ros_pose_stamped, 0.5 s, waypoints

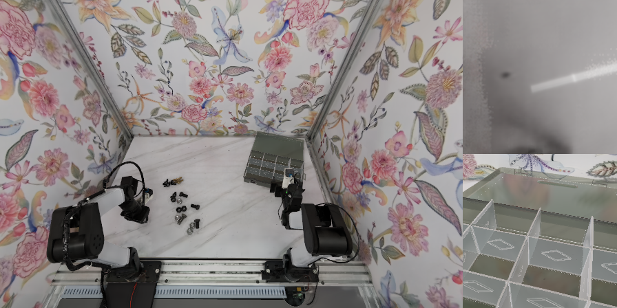R 370 -321 105, 95 -7 -30, -6 -100 4, 95. L 208 339 19, -1 0 -100, -27 -96 0, 40. Camera -135 -69 899, 64 0 -77, 0 -100 0
right_pose: {position: {x: 0.3703, y: -0.3214, z: 0.1054}, orientation: {x: 0.806, y: -0.011, z: 0.591, w: 0.035}}
right_gripper: {position: 0.0946}
left_pose: {position: {x: 0.2085, y: 0.3387, z: 0.0192}, orientation: {x: 0.991, y: -0.135, z: -0.004, w: 0.001}}
left_gripper: {position: 0.0399}

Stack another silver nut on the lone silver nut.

right_pose: {position: {x: 0.3703, y: -0.3214, z: 0.1055}, orientation: {x: 0.805, y: -0.011, z: 0.592, w: 0.035}}
left_pose: {position: {x: 0.2105, y: 0.3384, z: 0.0627}, orientation: {x: 0.991, y: -0.135, z: -0.002, w: 0.001}}
left_gripper: {position: 0.0407}
